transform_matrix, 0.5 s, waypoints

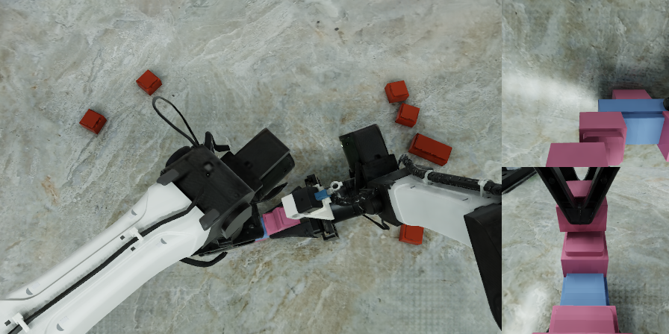R 272 -41 36, -22 93 -30, 97 22 -2, 31. L 252 38 90, -1 0 -100, 22 -98 -1, 31. Camera 152 2 742, 29 -1 -96, -4 -100 0
right matrix: -0.054 0.974 -0.219 0.272 0.300 0.225 0.927 -0.041 0.952 -0.015 -0.305 0.036; gripper: 0.031
left matrix: 0.975 0.221 -0.013 0.252 0.221 -0.975 0.005 0.038 -0.012 -0.008 -1.000 0.090; gripper: 0.031

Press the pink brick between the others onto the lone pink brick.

right matrix: -0.054 0.974 -0.218 0.272 0.302 0.224 0.927 -0.041 0.952 -0.016 -0.306 0.036; gripper: 0.000
left matrix: 0.975 0.222 -0.019 0.252 0.223 -0.975 0.010 0.038 -0.016 -0.014 -1.000 0.084; gripper: 0.000
